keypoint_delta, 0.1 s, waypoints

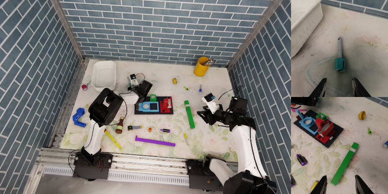R 322 732 350, -46 68 57, 79 2 61, 45. L -64 867 585, -31 57 76, 93 1 37, 43. Camera 911, 2 86 51, 100 -2 0

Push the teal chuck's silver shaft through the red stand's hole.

R499497501506500505499498499 L496508513497500499505500502
